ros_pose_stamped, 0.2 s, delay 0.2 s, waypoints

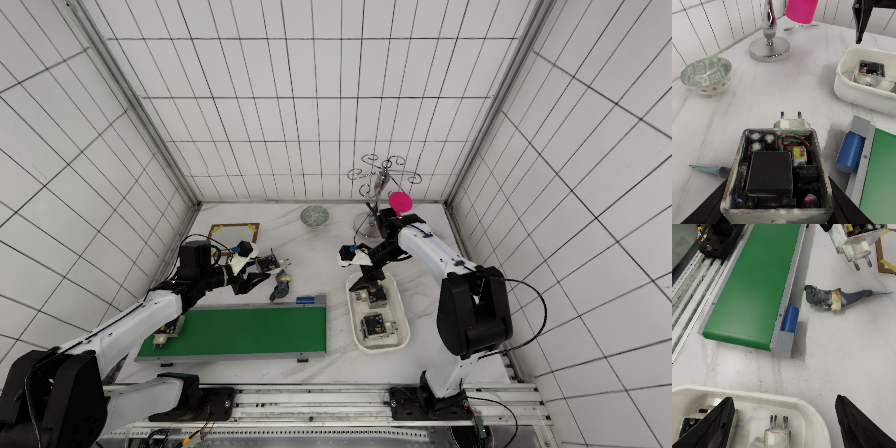R 289 -104 162, -17 72 -67, 98 22 -1, 77. L 318 158 156, 48 -73 -48, -85 -53 -3, 59. Camera -54 -65 800, 65 0 -76, 0 -100 0
right_pose: {position: {x: 0.2890, y: -0.1040, z: 0.1618}, orientation: {x: -0.573, y: -0.712, z: -0.248, w: 0.320}}
right_gripper: {position: 0.0774}
left_pose: {position: {x: 0.3179, y: 0.1577, z: 0.1562}, orientation: {x: 0.750, y: -0.422, z: 0.451, w: 0.235}}
left_gripper: {position: 0.0588}

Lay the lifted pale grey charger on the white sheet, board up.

right_pose: {position: {x: 0.2852, y: -0.1766, z: 0.1287}, orientation: {x: -0.603, y: -0.729, z: -0.200, w: 0.255}}
right_gripper: {position: 0.0776}
left_pose: {position: {x: 0.3684, y: 0.2115, z: 0.1343}, orientation: {x: 0.795, y: -0.322, z: 0.478, w: 0.192}}
left_gripper: {position: 0.0451}
